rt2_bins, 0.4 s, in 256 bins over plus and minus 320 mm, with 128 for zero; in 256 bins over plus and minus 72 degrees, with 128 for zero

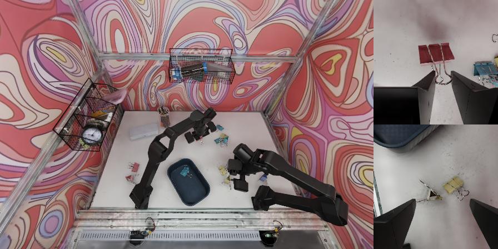R 112 -158 138, 21 30 -93, 97 -17 17, 71. L 354 -10 100, 23 -10 -97, 41 -89 19, 17. Camera -206 81 883, 64 0 -76, 1 -100 1

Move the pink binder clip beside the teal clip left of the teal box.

0 128 128 128 128 128 128 45 125 161 138 130 129 128 255
